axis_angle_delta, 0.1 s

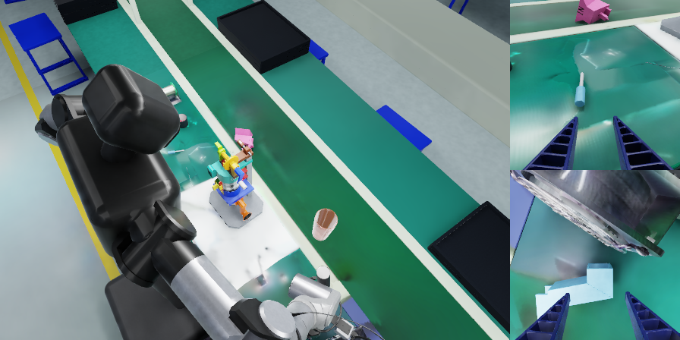R 273 -521 73, 11 -24 -96, -91 -41 0, 57. L 126 395 33, 89 -31 -33, -33 -94 0, 38. Camera 26 -536 1228, 29 45 -84, 83 -55 0

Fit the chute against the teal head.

right position: -0.1 -0.5 -0.9; rotation: -0.27 0.89 -0.38 0.2; gripper: 5.7
left position: -0.1 1.6 -0.1; rotation: 0.50 -0.11 0.86 0.6; gripper: 3.7
